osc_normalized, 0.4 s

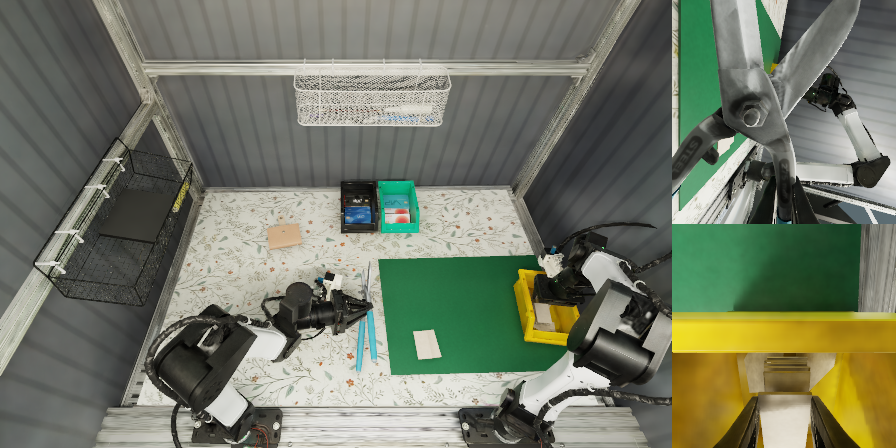R 285 -475 54, 12 -1 -99, -13 -99 0, 35. L 233 2 128, 20 -97 -16, 20 -12 97, 13. Camera -108 61 900, 61 2 -79, 0 -100 -2

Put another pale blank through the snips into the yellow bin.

[0.004, 0.005, -0.001, 0.000, 0.000, 0.000, 0.51, 0.000, 0.000, 0.000, 0.000, 0.000, 0.000, 1.00]
